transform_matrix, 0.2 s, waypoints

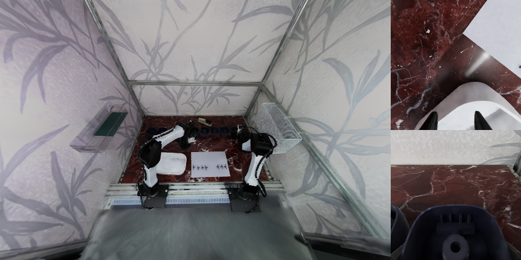R 522 -355 47, 95 5 -31, 5 -100 0, 84. L 280 118 108, -3 5 -100, -77 -63 -1, 38. Camera -140 32 867, 63 0 -78, 3 -100 2
right matrix: 0.311 0.055 0.949 0.522 0.020 -0.998 0.051 -0.355 0.950 0.003 -0.312 0.047; gripper: 0.084
left matrix: 0.633 -0.773 -0.031 0.280 -0.772 -0.634 0.053 0.118 -0.061 -0.009 -0.998 0.108; gripper: 0.038

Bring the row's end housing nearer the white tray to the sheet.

right matrix: 0.313 0.063 0.948 0.528 0.021 -0.998 0.059 -0.353 0.950 0.001 -0.314 0.044; gripper: 0.078
left matrix: 0.811 -0.585 -0.022 0.318 -0.584 -0.811 0.020 0.187 -0.030 -0.004 -1.000 0.102
